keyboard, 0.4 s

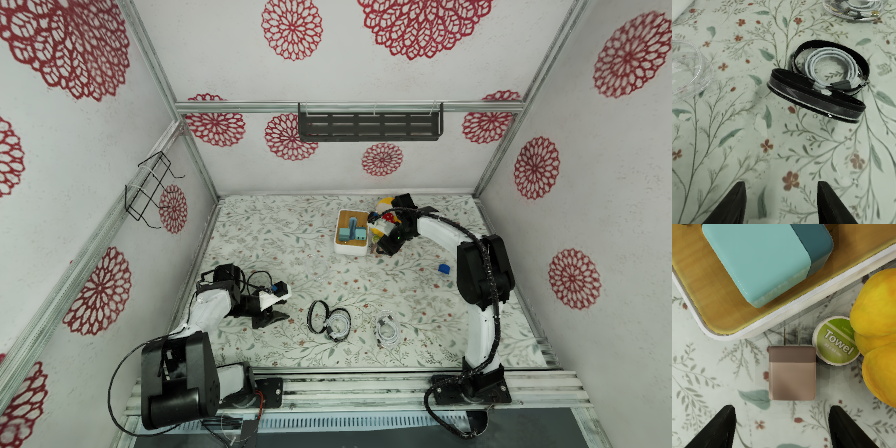R 171 812 579, -35 91 24, 60 1 80, 57. L -157 796 335, 72 67 20, 27 0 -96, 44. Camera 879, 0 77 64, 100 0 0

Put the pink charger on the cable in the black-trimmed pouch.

R> x1
